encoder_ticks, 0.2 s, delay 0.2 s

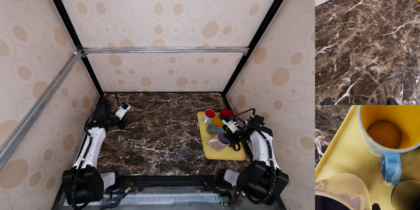R joints -31 69 54 -59 -25 -54, 241 -370 140, 42 23 -88, 44 -90 -2, 11. L joints 6 71 56 -35 39 35, 328 236 210, 58 -57 -59, -70 -72 1, 50. Camera -123 69 885, 63 -1 -77, -1 -100 1
1692,2830,2660,1377,1769,1437,11,2117,2852,2689,1652,2490,2449,50

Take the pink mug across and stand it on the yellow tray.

1712,2846,2578,1483,1800,1459,0,2117,2854,2687,1656,2494,2449,50
